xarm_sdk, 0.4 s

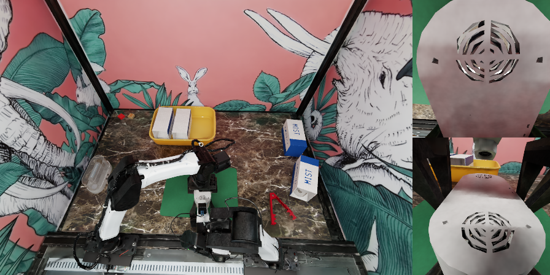R 177 -34 42, 98 13 -16, 14 -99 2, 61. L 210 -30 86, -5 2 -100, 12 -99 -3, 70. Camera -106 -73 878, 60 5 -80, 8 -100 0
right.set_servo_cartesian([176.9, -33.8, 42.2, 173.6, -80.8, 14.3])
right.set_gripper_position(548)
left.set_servo_cartesian([210.3, -30.3, 85.6, -178.3, 2.7, 7.0])
left.set_gripper_position(625)

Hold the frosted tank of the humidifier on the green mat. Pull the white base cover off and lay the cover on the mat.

right.set_servo_cartesian([170.8, -38.2, 13.4, 157.2, -74.8, 34.1])
right.set_gripper_position(179)
left.set_servo_cartesian([210.2, -30.3, 93.6, -179.6, 3.2, 6.8])
left.set_gripper_position(257)
